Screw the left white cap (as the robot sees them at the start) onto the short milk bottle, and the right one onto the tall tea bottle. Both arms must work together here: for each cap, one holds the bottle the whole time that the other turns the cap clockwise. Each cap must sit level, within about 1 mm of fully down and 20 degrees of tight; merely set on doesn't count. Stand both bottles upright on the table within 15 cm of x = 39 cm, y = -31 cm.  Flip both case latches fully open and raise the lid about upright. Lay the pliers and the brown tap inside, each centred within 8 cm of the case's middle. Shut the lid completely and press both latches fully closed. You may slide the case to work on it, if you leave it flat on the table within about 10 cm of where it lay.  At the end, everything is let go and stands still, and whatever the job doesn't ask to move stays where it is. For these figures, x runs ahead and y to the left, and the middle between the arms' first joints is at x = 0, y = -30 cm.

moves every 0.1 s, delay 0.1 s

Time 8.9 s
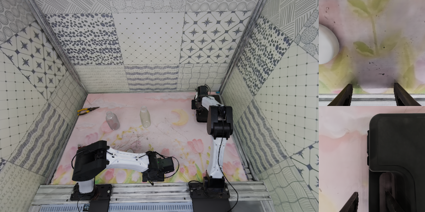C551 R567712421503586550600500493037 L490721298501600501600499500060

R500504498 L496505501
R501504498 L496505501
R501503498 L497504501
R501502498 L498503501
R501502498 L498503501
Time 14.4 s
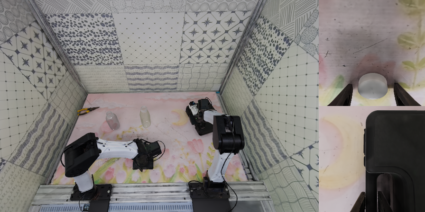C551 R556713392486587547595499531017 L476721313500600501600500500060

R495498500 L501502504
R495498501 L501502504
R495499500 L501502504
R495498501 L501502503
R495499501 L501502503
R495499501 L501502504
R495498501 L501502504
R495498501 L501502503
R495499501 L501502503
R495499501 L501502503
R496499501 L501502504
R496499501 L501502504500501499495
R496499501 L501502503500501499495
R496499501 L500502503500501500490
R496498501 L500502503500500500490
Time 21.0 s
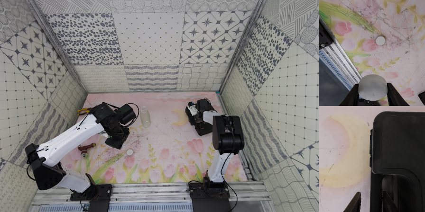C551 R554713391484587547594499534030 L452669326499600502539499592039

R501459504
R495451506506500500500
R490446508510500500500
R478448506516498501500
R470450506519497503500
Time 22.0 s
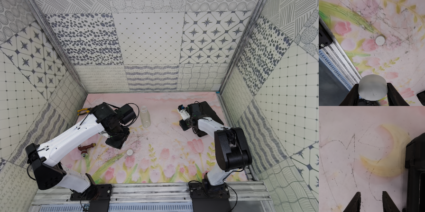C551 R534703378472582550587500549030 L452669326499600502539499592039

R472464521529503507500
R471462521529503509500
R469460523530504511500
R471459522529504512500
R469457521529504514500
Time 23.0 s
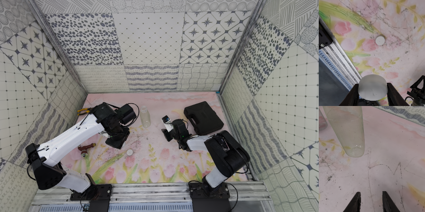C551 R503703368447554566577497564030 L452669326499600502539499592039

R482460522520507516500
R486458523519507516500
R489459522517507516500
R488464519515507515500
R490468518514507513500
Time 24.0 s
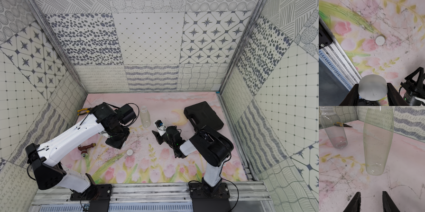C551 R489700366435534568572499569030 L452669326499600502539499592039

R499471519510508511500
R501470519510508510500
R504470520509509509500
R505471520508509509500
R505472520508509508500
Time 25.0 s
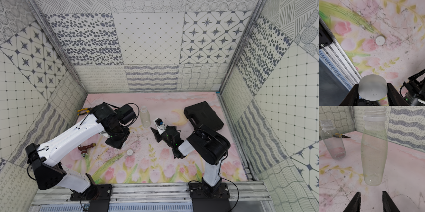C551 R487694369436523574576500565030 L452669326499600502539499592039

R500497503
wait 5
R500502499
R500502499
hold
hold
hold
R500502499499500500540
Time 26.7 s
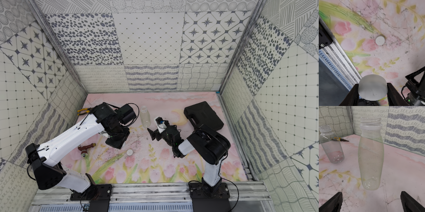C551 R488693370437521575577500564085 L452669326499600502539499592039

hold
hold
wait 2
R492504509504500503500
R485509518507500505500
R479512525508500507500
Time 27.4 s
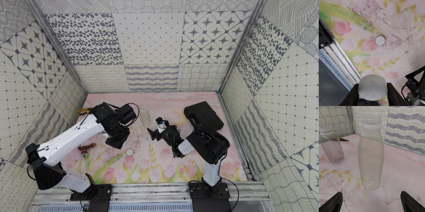C551 R487694371437521575577500564085 L452669326499600502539499592039

R478508526510500508500
R479496525511500509500
R480491524510500508500
R488491515507500506500
R489494513505500504500
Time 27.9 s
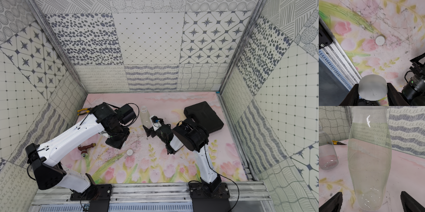C551 R479700381436512576577500564085 L452669326499600502539499592039

R490500511503500503500
R489504513503500502500
R493505508
R495505506
R495503506
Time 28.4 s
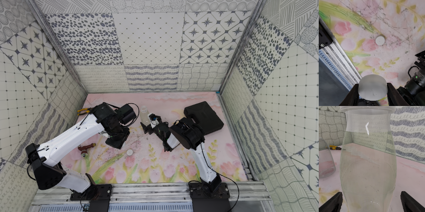C551 R475699385436507577577500564085 L452669326499600502539499592039

R494503508502500502500
R494505508
R494508507
R494507506
R496505504
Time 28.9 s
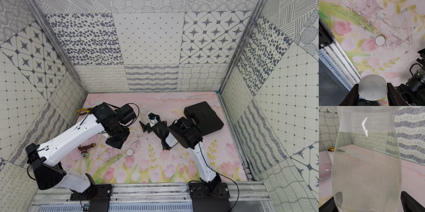C551 R473699388436505577577500564085 L452669326499600502539499592039

R498506502
R499507500
R499507500
R500507500
R499507500
R499506500
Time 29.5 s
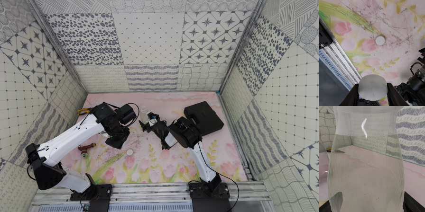C551 R472700389436504577577500564085 L452669326499600502539499592039

R500503500
hold
hold
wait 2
R500499500501500501495
R500499500501500501495
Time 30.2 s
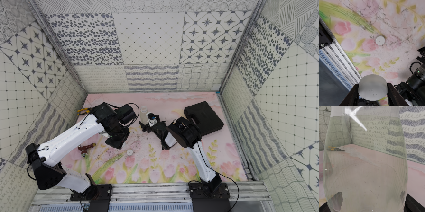C551 R472701389436505577577500564084 L452669326499600502539499592039

R500500500500500500490
R500500500500500500490
R500499500500500500490
R500499500500500500490
R500499500500500500490
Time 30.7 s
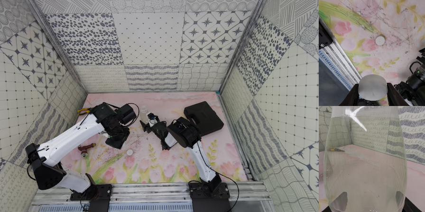C551 R472701389436505577577501564069 L452669326499600502539499592039

R500499500500500500490
R500499500500500500490
R500499500500500500490
R500500500500500500490
R500499500500500500490
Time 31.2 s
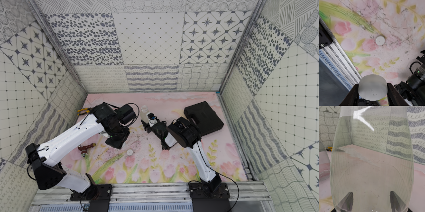C551 R472701389436505577577501564052 L452669326499600502539499592039

R500499500500500500490
R500500500500500500495
R500500500500500500495
R499494497501500499495
R499489493502500497505
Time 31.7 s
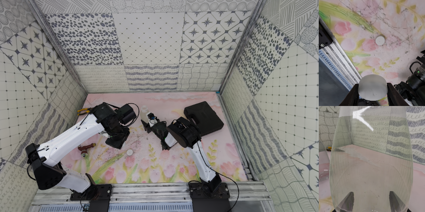C551 R472701389436505577577500564051 L452669326499600502539499592039

R499488487505499495500 L505499514501497497500
R498487480507499492500 L510498528503495495500
R498486478508499491500 L514498537504493493500
R499486478509500491500 L519499541505494492500
R500487480510500492500 L521498542505494491500
R501488482510501492500 L521497542505494491500
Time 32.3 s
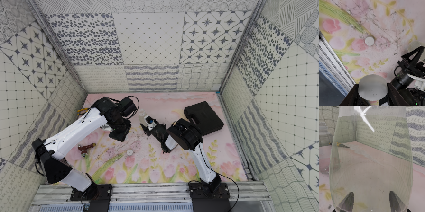C551 R471700382434507575574491567051 L455669337503600505531494595039

R502489484511501493500 L520497543505494491500
R502489485510501494500 L520497542506494491500
R502490486510501495500 L519498540505494491500
R502490489508501496500 L515498529504496493500
R502492493506501497500 L514498525504496493500
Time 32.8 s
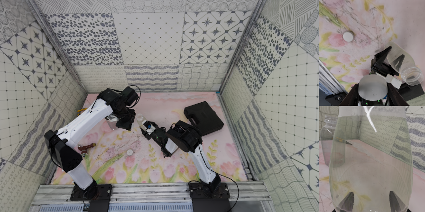C551 R470700376433506574572479566051 L461668353510599512523486596039

R503493496505501498500 L513498522503496494500
R503494497504501499500 L512498522503496494500
R503495497503501499500 L511499521503496495500
R502496498503501500500 L509500517502496495500
R502497498 L509499515502497495500
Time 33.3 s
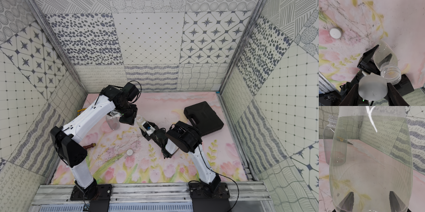C551 R470700375433506574571476566051 L464668360514598515519482597039

R502497498 L508499515502497496500
R502499497 L509499514502497496500
R502501497 L508500514502497496500
R502502497 L507500512502497496500
R502502497 L506500510502498497500
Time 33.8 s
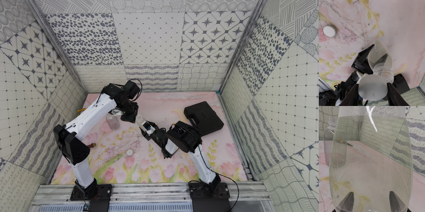C551 R470699375433504574572476566051 L465668363515598517516481597039

R502503497 L506499508501498497500
R502504497 L506499506501498497500
R503504497 L505500505501499497500
R502504497 L504501505
R502504498 L504501504
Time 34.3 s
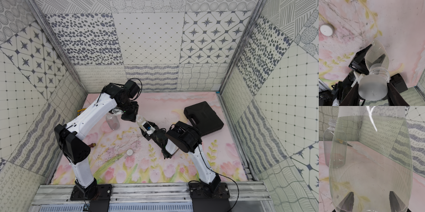C551 R471699374433503575572476565051 L465667364516597518515480597039

R501502499 L503501504
L503501502
L501502501
L501502500
L500502500
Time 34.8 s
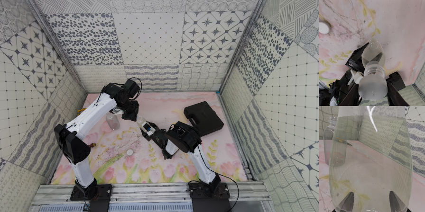C551 R471699374434504575572475565051 L466667366518597519514479597039

L500502499
L499502499
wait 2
L504502501500500500508
L509504503
L509506504
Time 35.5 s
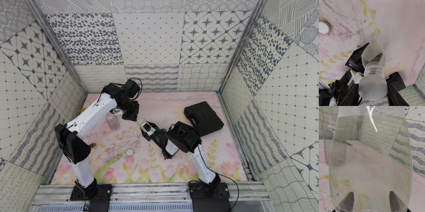C551 R471700374434504575572475565051 L466668366517597518514479597039

L509507504
L507505503
L506505501
L505505500
L505504500
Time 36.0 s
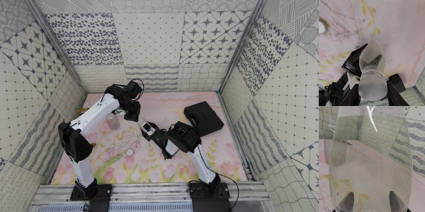C551 R471700374434504575572475565051 L468671367518597518513480597039

R499498501 L504505499
R499498501 L503507500
R499498501 L501507502
R499498501 L501505502
R499498501 L501504501506522506500
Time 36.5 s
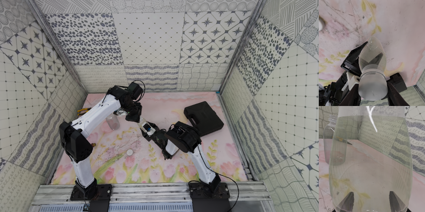C551 R471700374434504575572475565051 L470673367519597517513480597039

R499498501 L501504501511545510500
R499498501 L501504501515563514500
R499498501 L500504501517573516500
R499498500 L500503501518578516500
L500501501519581516500
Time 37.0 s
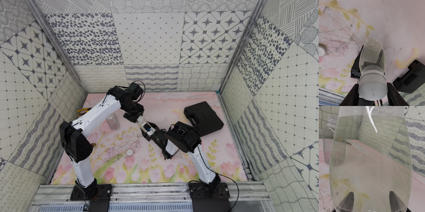C551 R471700374434504575572475564051 L470674367520596518563474573039

L501500501519582516500
L502499502519582516500
L502499502519583516500
L503499502519583516500
L503499502519583515500
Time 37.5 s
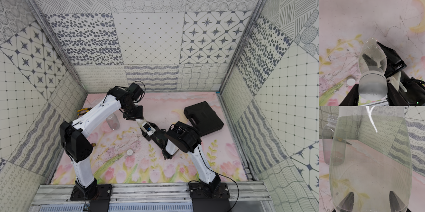C551 R471700374435504576572475564051 L469674366520596517597482485039

L504499502519583515500
L504499502519584515500
L504499501519585515500
R499499499 L504498501519587515500
L505499501519587515500
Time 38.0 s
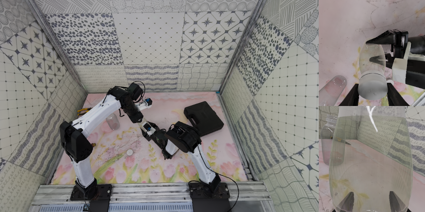C551 R472700375435504576573475564051 L468675366520597516545505411040

R498499499 L505499500519588516500
R498499499 L506499500519590516500
L506499499518589516500
L506499498518591516500
L506499497513569512500
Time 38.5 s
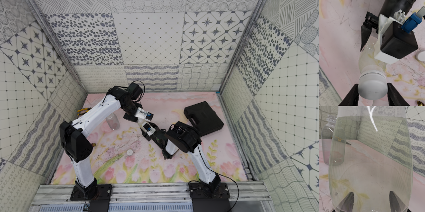C551 R471700374435504576573475564051 L467675367518597516454522414040

L506499497509547507500
L506496495505529504500
L505494494502519502500
L504493494501512501500
L505491495501509500500
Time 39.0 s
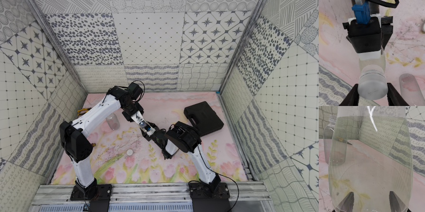C551 R471700374434504575572474565051 L467674368517597516420523445039

R502500501 L506491496501507499500
R502500501 L506492496501506499500
R503500501 L506493496500505499500
R503501501 L506493496500504499500
R503501501 L506493496500504499500
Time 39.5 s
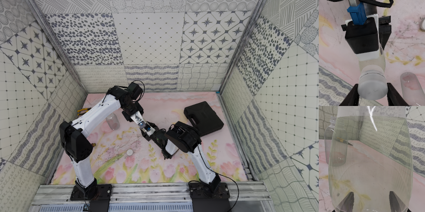C551 R471700374433504574571475565051 L467674368517597516418523447039

R502501501 L505493496501504498500
R502503501 L505495497501503498500
R502504501 L504496497
R502503500 L504496497
R501504500 L504496498
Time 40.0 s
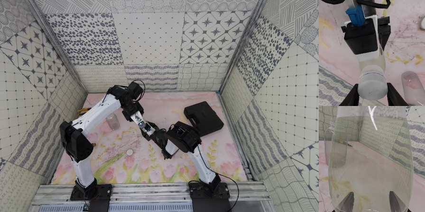C551 R471699374433503575572475565051 L468673367517597516417523450039

R501504500 L503496498
R501503500 L503496498
R501503500 L503496498
R501503500 L502497498
R501503500 L502497498
R501503500 L501497498
R501503500 L501497497
R500504500 L501498498
R500504500 L500498498
R500505500
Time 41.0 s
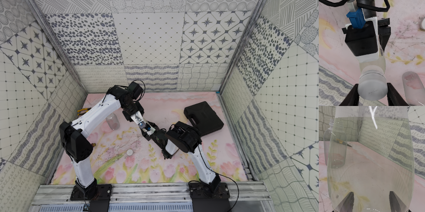C551 R471698374434502575572475565051 L468673367518597516416523451039

R501505500
R500505500 L500499499499500500521
R500505500 L499499499500500500521
R500502500 L497497501500498501512
R500498500 L491497506501496503500
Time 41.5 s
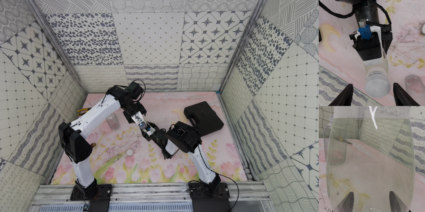C551 R471700374434505575571474565051 L471671365523596514416527452059

R500498500 L489496506500493504500
R500498500 L489493507499489503500
R500498500 L489491506498484502500
R500498500 L488491505497480502500
R500498500 L488495504495476501500
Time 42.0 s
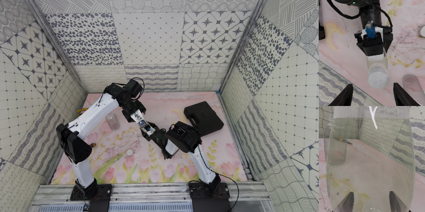C551 R471700374434505575571474565051 L470666364524596515420528447059

R500498500 L487498504494472501500
R500498500 L486504501493470501500
R500498500 L486509500493469501500
R500498500 L484516496493468502500
R500498500 L482524493492468503500
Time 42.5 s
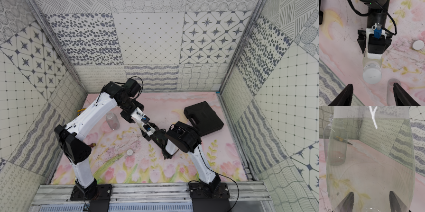C551 R471700374434505575572474565051 L469664361523597512439524425059

L481532492492468503500
L482536492494468504500
R500494508499501501500 L483538492495468504500
R501490515498502503500 L484537494496468504500
R501489530496503505500 L485535496498469505500
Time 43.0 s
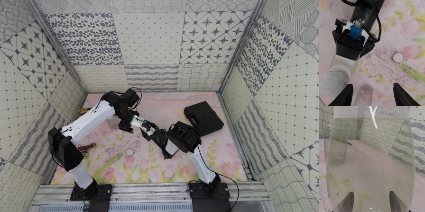C551 R471700374434504575572475565051 L463676351518598504467510406059

R500488541494504507500 L484534497498469506500
R499491537495503507500 L487527502500475505500
R498499535493502506500 L487526503501476506500
R497508535491501505500 L486527502501477506500
R495510533491500505500 L485527500501478507500
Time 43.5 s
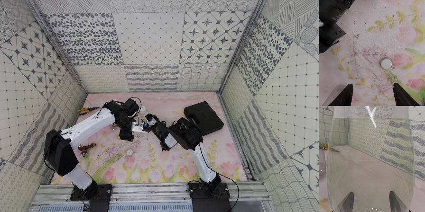C551 R473695389440501580579484559051 L460686345515599501495502400059

R495507535491500506500 L484530497500476507500
R498508538491501506500 L483533496500473508500
R497507527493500505500 L485526500501479507500
R497508521494499503500 L485526501501479507500
R496509515494499502500 L486524502502480507500
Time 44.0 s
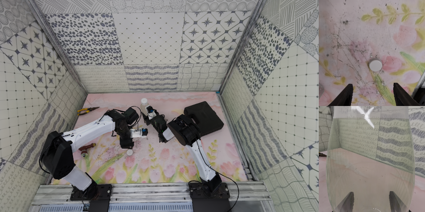C551 R473697403444502583583495556051 L457696338511599498519496402059

R495507515495499503500 L485526500502480508500
R495504511496498502500 L487520503502484508500
R496504506497498501500 L488517505503486507500
R496503503498498500500 L488515506504487507500
R496503503 L486517503503488507500
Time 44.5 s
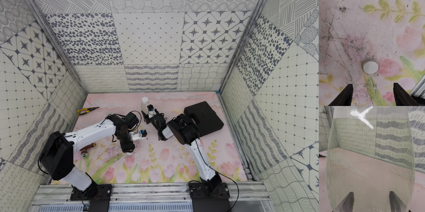C551 R472700406445504583583500555051 L455701335509600497535494407059

R496503503 L486516503503489508500
R496502503 L487514505503490507500
R496501503 L488514506503490507500
R497502503 L487514505503490507500
R497502502 L487513505503491507500
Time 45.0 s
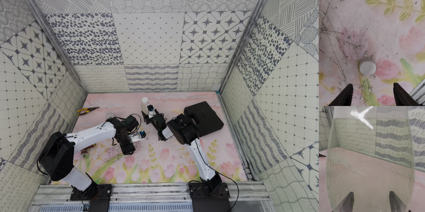C551 R472701407445504583583500555051 L454705333508600497544493410059

R497502502 L488511506503493507500
R497502502 L489508508503495507500
R497502502 L490507508504496507500
R497502502 L489507508503497507500
R497502502 L489507508503497507500
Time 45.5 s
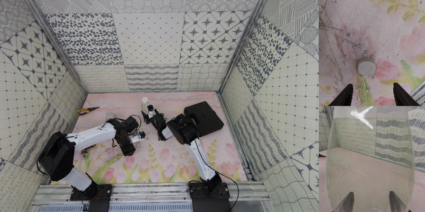C551 R472701407444504583583500556051 L454706332508600497548493413059

R498502501 L490507507503498506500
R499502500 L492507505502498505500
R500502500 L494506502500499504500
R500502500 L496505501
R500502500 L498503500
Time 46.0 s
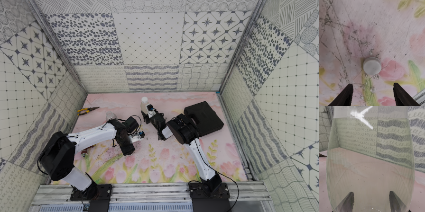C551 R471701407443504582582500557051 L452707334503600500550499413059

R500502500
R500502500
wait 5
L502510500
L503519500
L503521500
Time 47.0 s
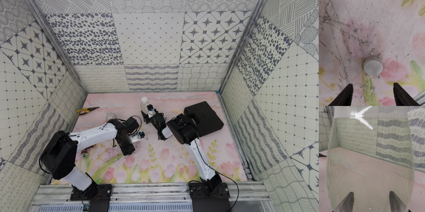C551 R471701407443504582582500557051 L451709334502600499550499413059

L504520501
L505516503
L506515503
L504513502
L504511502
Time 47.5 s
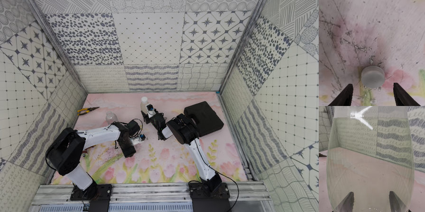C551 R471701407443504582582500557051 L451716334501600498550498413059

L504510501
L503511500
L502511500
L502510500
L503507500
